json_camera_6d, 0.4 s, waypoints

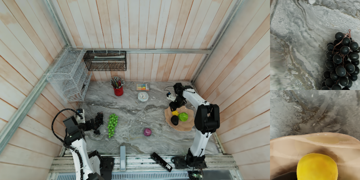R 332 153 940, 1 63 77, 86 -40 32, 65. L -344 223 794, -12 -10 99, 98 -15 11, 91. Camera 910, 0 -63 -78
{"right": {"position": [0.332, 0.153, 0.940], "rotation": [-0.507, -0.666, 0.548, 0.862, -0.396, 0.316], "gripper": 0.065}, "left": {"position": [-0.344, 0.223, 0.794], "rotation": [-0.134, -0.984, -0.117, 0.983, -0.147, 0.109], "gripper": 0.091}}

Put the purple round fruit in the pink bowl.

{"right": {"position": [0.294, 0.143, 0.871], "rotation": [-0.508, -0.673, 0.538, 0.861, -0.397, 0.318], "gripper": 0.082}, "left": {"position": [-0.344, 0.223, 0.794], "rotation": [-0.132, -0.984, -0.117, 0.984, -0.144, 0.102], "gripper": 0.092}}
